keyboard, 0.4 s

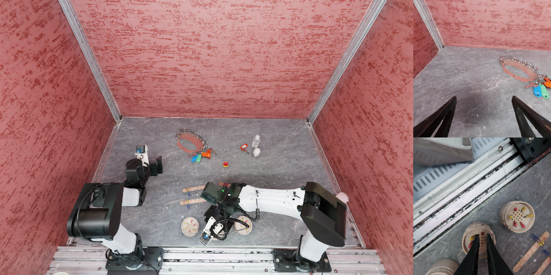R 31 823 213, -32 91 -28, -79 -10 60, 12. L -249 783 513, 3 37 93, 100 -7 0, 92. Camera 882, 1 77 63, 100 -1 0

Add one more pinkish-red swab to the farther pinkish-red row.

R> f7
